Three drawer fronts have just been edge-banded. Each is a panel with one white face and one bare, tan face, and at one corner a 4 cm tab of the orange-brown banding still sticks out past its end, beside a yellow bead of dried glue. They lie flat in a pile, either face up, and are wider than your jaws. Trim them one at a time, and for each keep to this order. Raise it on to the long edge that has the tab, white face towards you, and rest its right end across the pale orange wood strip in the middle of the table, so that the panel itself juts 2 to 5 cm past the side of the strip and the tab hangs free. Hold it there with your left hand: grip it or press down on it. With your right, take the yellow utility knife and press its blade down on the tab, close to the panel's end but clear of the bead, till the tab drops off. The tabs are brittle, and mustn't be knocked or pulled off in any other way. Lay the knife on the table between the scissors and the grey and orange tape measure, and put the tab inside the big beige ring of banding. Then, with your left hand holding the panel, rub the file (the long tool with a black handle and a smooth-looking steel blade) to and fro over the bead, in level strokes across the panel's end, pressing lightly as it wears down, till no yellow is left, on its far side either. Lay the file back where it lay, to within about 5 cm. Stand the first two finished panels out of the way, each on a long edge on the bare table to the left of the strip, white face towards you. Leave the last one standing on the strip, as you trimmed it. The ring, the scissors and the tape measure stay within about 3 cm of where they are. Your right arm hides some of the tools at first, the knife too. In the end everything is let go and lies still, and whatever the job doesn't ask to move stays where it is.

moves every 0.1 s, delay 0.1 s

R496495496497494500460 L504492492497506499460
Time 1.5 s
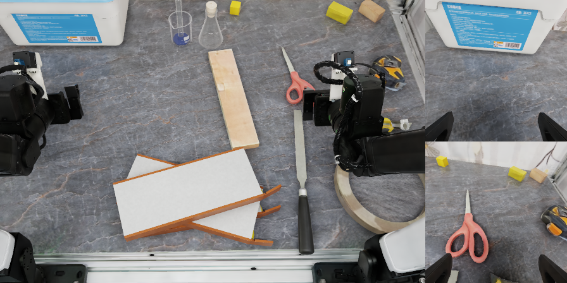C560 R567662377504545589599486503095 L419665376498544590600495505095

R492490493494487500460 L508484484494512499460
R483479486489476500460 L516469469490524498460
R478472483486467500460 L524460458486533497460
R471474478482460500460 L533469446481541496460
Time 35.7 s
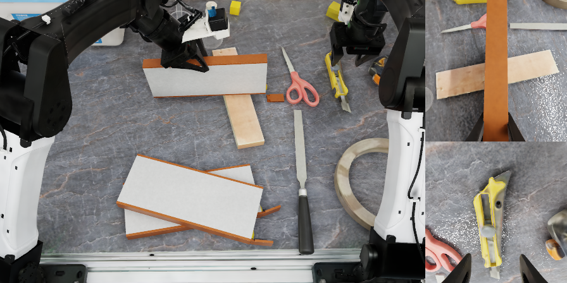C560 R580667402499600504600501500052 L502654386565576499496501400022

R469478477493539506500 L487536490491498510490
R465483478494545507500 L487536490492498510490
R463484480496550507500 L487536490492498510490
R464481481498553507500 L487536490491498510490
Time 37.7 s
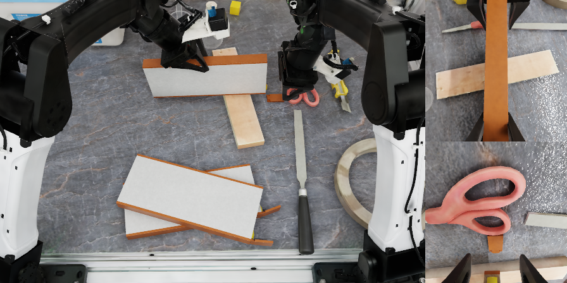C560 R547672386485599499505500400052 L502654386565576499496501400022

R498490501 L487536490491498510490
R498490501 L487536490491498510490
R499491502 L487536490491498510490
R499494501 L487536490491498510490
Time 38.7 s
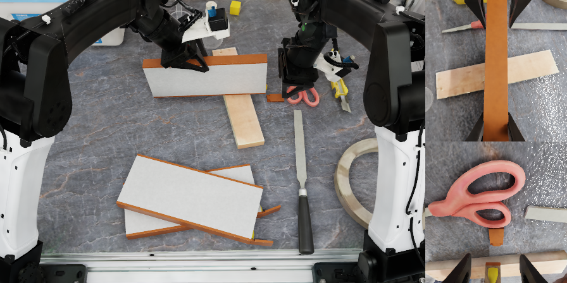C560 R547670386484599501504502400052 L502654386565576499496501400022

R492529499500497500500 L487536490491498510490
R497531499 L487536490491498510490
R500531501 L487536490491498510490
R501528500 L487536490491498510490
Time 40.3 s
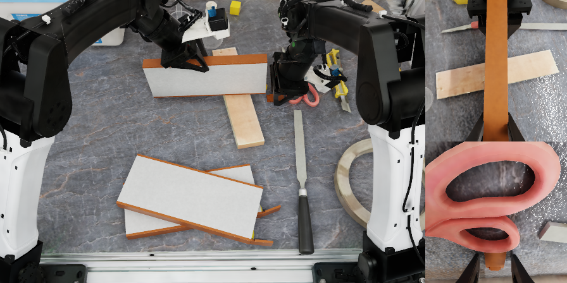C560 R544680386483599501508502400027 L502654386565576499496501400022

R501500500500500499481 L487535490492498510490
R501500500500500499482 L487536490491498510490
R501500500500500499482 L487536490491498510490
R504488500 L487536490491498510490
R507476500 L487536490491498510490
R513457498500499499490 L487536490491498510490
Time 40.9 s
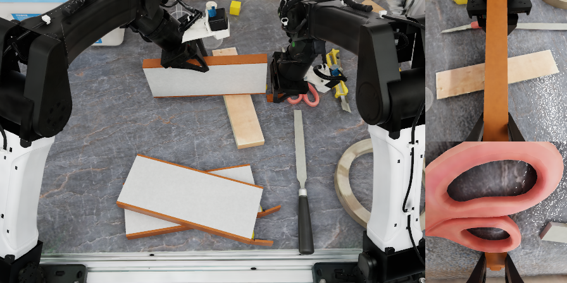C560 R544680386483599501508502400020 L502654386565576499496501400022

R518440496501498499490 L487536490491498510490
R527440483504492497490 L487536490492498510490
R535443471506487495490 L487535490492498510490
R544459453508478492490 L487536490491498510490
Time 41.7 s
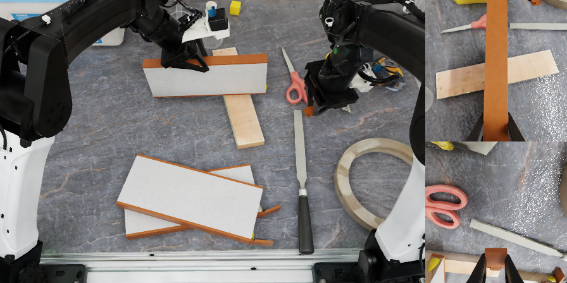C560 R559664367490599502534505406020 L502654386565576499496501400022

R551488454520459488490 L487536490491498510490
R550490456519460487490 L487536490491498510490
R548492456517460487490 L487536490492498510490
R539501465514465488490 L487536490492498510490
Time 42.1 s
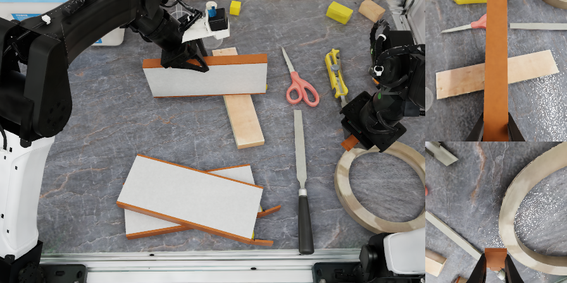C560 R576663345496599516569514429020 L502654386565576499496501400022

R530510474512469490490 L487536490491498510490
R517523489509477493490 L487536490491498510490
R508530500507484496490 L487536490491498510490
R502526510507490497490 L487536490491498510490
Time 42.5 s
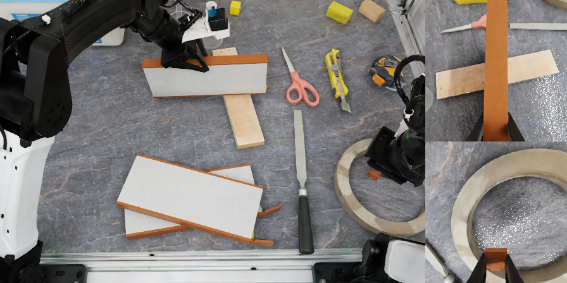C560 R585669333500598521585511449020 L502654386565576499496501400022

R502519515508494499490 L487536490491498510490
R502509517509497499490 L487536490491498510490
R502504515508498500490 L487536490492498510490
R500499512507499500517 L487536490492498510490
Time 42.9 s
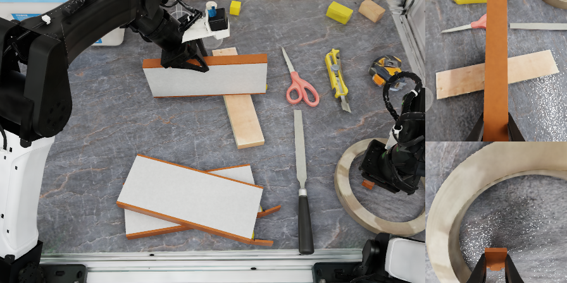C560 R586677333500598522589510455020 L502654386565576499496501400022

R500497509506500500517 L487536490491498510490
R499496507505500501515 L487536490491498510490
R499496505504500501500 L487536490491498510490
R499496505504500501500 L487536490491498510490
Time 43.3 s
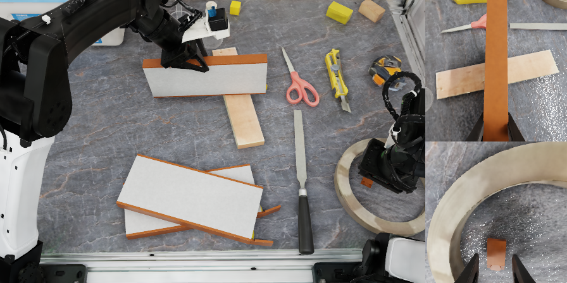C560 R586678335500597524589511455036 L502654386565576499496501400022

R499496504504500501500 L487536490491498510490
R499496504503500501500 L487536490491498510490
R499497503 L487536490491498510490
R499498502 L487536490492498510490
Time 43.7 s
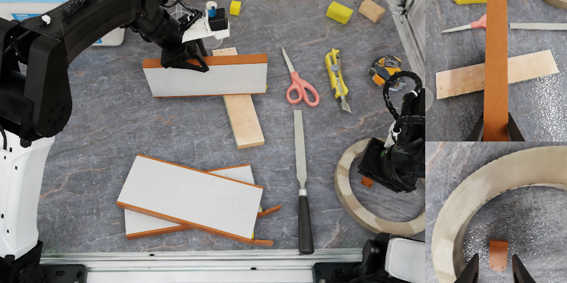C560 R586677335500597526589512456036 L502654386565576499496501400022

R500498502 L487536490492498510490
L487536490491498510490
L487536490491498510490
L487536490491498510490
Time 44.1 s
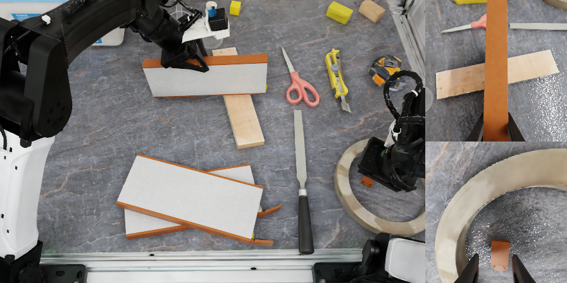C560 R585677336499596527589513456036 L502654386565576499496501400022

L487536490491498510490
R501486500 L487536490491498510490
R501473500 L487536490491498510490
R498459500 L487536490492498510490
R496452498500499499500 L487535490492498510490
R482465490497496496509 L487536490491498510490
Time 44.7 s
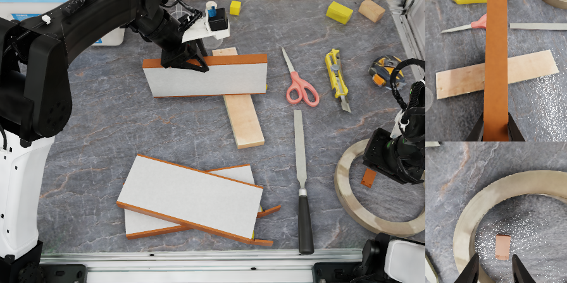C560 R586668338500595531589514457036 L502654386565576499496501400022

R469480483494494493509 L487536490491498510490
R459494477494493490500 L487536490491498510490
R462499476497495487500 L487536490491498510490
R466500477503497485500 L487536490491498510490
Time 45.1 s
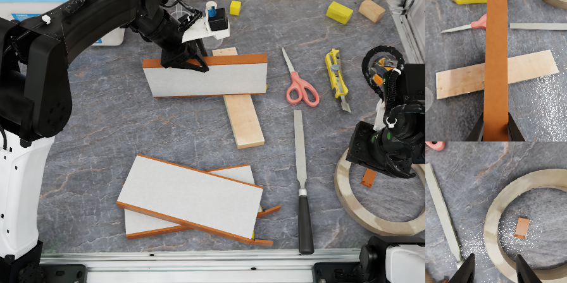C560 R573660335500595531595509471044 L502654386565576499496501400022

R469504475507498484500 L487536490491498510490
R474504475512498486500 L487535490492498510490
R478503478516499489500 L487536490492498510490
R481501481521499493500 L487536490491498510490
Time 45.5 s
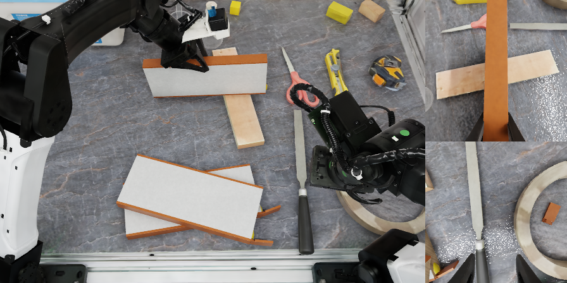C560 R557661327504593537599501487044 L502654386565576499496501400022

R482501483524498496500 L487536490491498510490
R489509490521501498500 L487536490491498510490
R495516498519504500500 L487536490491498510490
R502517507514508500500 L487536490491498510490
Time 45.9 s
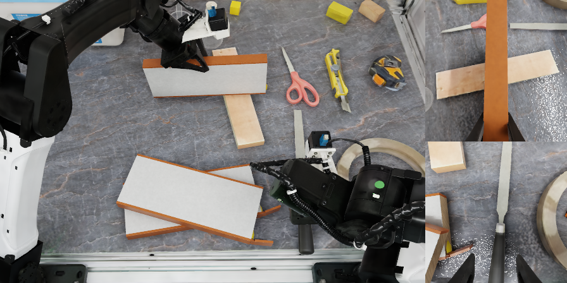C560 R547664317499584554600499503044 L502654386565576499496501400022

R503516509511508501500 L487536490491498510490
R502507510509507501500 L487536490492498510490
R501501508508505501500 L487536490492498510490
R501497507506503500500 L487536490491498510490
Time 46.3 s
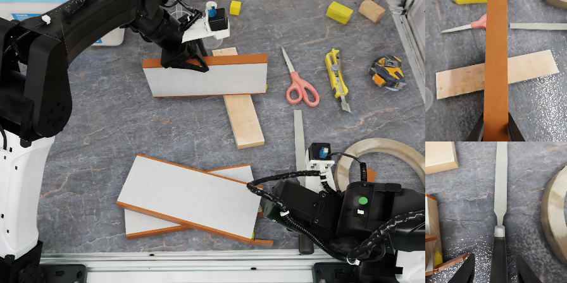C560 R547669317501581559600500499044 L502654386565576499496501400022

R503497506505503499500 L487536490491498510490
R505498505505503498500 L487536490491498510490
R506498505505503498500 L487536490491498510490
R505499504504502498500 L487536490491498510490
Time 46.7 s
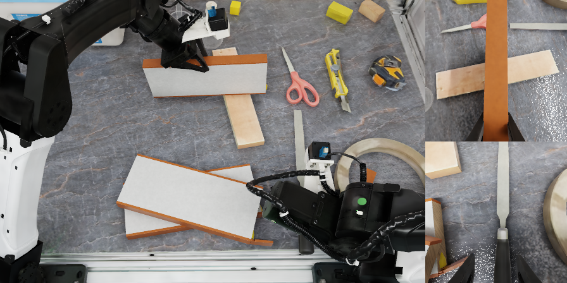C560 R546669318500580560600502498044 L502654386565576499496501400022

R504500502503501498500 L487536490491498510490
R502500501 L487536490492498510490
L487536490492498510490
L487536490491498510490
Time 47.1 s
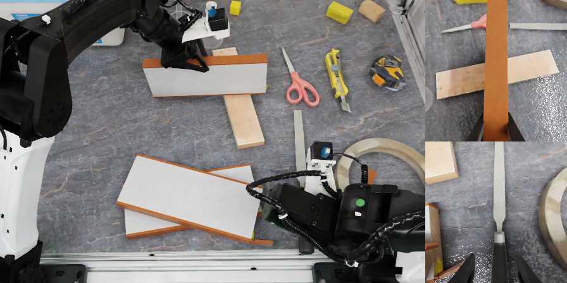C560 R547668319502577563600500496044 L502654386565576499496501400022

L487536490491498510490
L487536490491498510490
R503509499499500500494 L487536490491498510490
R506519498499500500494 L487536490491498510490
R506524498 L487536490491498510490
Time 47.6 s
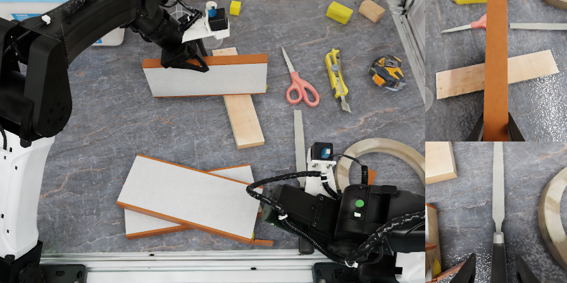C560 R548669319503577564600500496042 L502654386565576499496501400022

R502523499 L487536490492498510490
R496517501 L487535490492498510490
R492514502500500503500 L487536490491498510490
R492508502500500504500 L487536490491498510490
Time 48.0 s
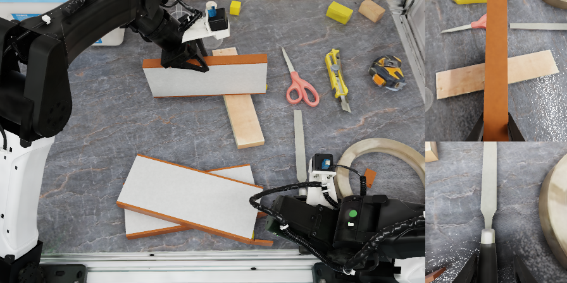C560 R551678318505578563600497496039 L502654386565576499496501400022

R492503502500500503500 L487536490491498510490
R495501501 L487536490491498510490
R497502499 L487536490491498510490
R498501499 L487536490491498510490
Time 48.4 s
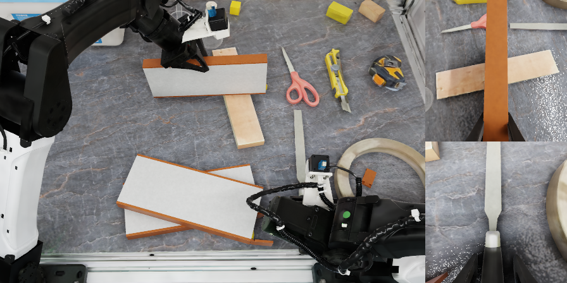C560 R549679319504577564600498495039 L502654386565576499496501400022

R499502499 L487536490491498510490
R499501499 L487535490492498510490
R499502499 L487536490492498510490
R499502498 L487536490491498510490
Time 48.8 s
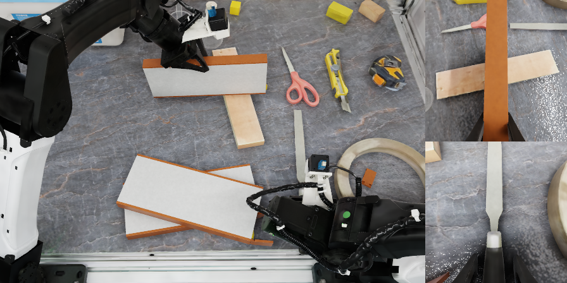C560 R549679319504577564600499496039 L502654386565576499496501400022

R499501498 L487536490491498510490
L487536490491498510490
L487536490491498510490
R500501499499500500462 L487536490491498510490
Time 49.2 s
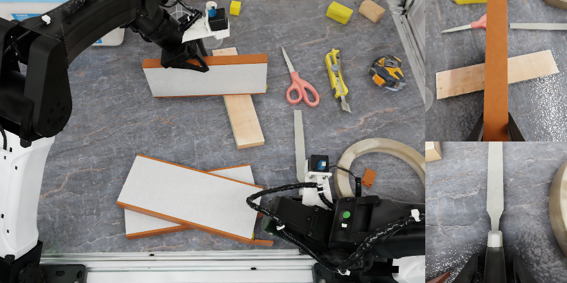C560 R549679318503577563600499496039 L502654386565576499496501400022

R500501499499500500462 L487536490491498510490
R500500500500500500481 L487536490492498510490
R500500500500500500481 L487536490492498510490
R500500499500500500481 L487536490491498510490
R500488502502500500490 L487536490491498510490
R500475504504500500490 L487536490491498510490
R500460510506500500490 L487536490491498510490
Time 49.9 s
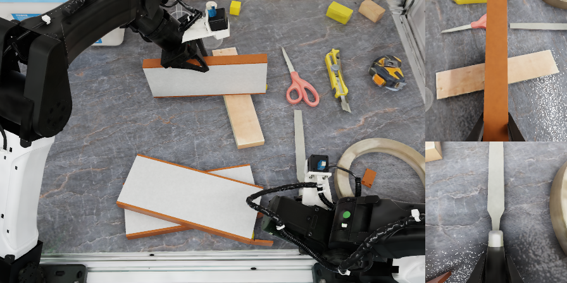C560 R549679318503578563600500496020 L502654386565576499496501400022

R498447518508499501490 L487536490491498510490
R496446537508498500490 L487536490491498510490
R498451552507496497490 L487536490491498510490
R495459566505492495490 L487536490492498510490
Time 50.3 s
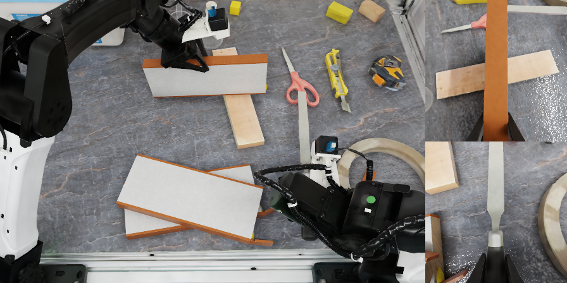C560 R549666324502576565600503493020 L502654386565576499496501400022

R485462575503486497490 L487536490492498510490
R477464576504483499490 L487536490491498510490
R472463574506482502490 L487536490491498510490
R471476559506484504490 L487536490491498510490
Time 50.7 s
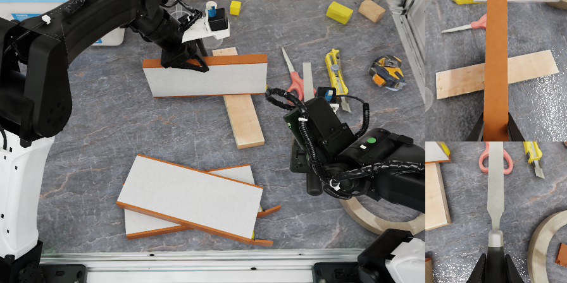C560 R552661341508579560600496493020 L502654386565576499496501400022

R472487548504487504490 L487536490491498510490
R475504532502491504490 L487536490491498510490
R477512523500494504490 L487536490491498510490
R480509518502497504490 L487535490492498510490
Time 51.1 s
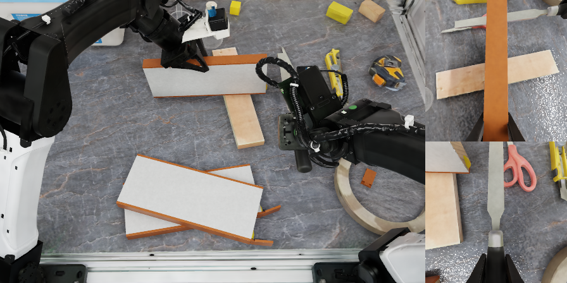C560 R545664352500584555600496506020 L502654386565576499496501400022

R482505518504498504490 L487536490492498510490
R485495518506499505490 L487536490491498510490
R488489518508500505490 L487536490491498510490
R489486516508500505490 L487536490491498510490
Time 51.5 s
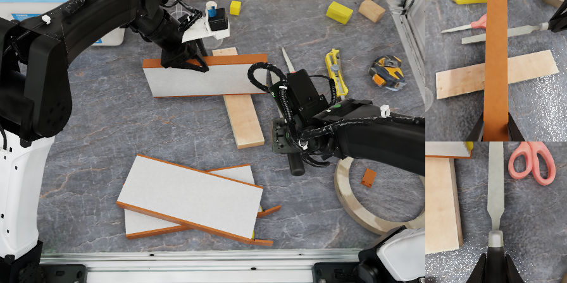C560 R543670353499586551600496508020 L502654386565576499496501400022

R491486515508500504490 L487536490491498510490
R491487514507500503490 L487536490491498510490
R492487514507500503490 L487535490491498510490
R493488513506500503490 L487536490492498510490
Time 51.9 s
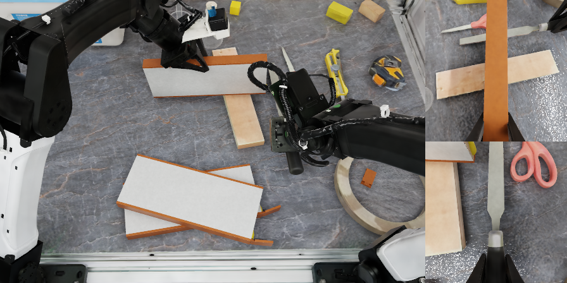C560 R542670354498585552600498508020 L502654386565576499496501400022

R494489511505500502490 L487535491492498510490
R495491508504500501490 L487536490491498510490
R498495504 L487536490491498510490
L487536490491498510490
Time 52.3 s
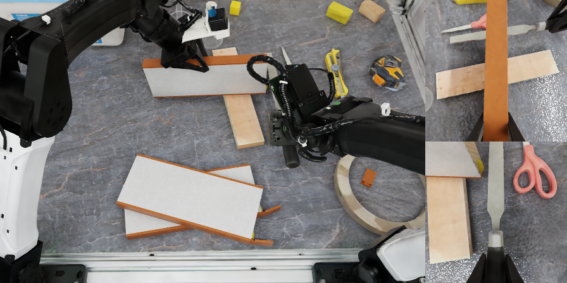C560 R540667356495583556600500509020 L502654386565576499496501400022

R502500500 L487536490491498510490
R502500500 L487536490491498510490
R502500500 L487536490491498510490
L487536490492498510490
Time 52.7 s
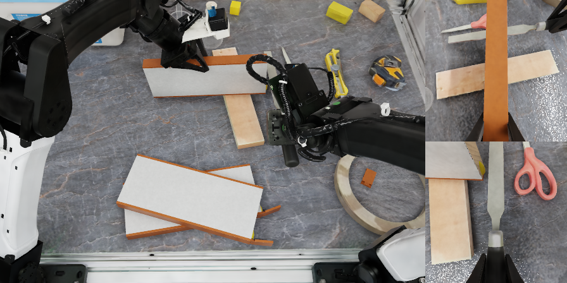C560 R540667357495583556600500508020 L502654386565576499496501400022

L487536490492498510490
L487536490491498510490
L487536490491498510490
L487536490491498510490
R501501498 L487536490491498510490
R491500498500500502490 L487536490491498510490
R481499497502499504490 L487536490491498510490
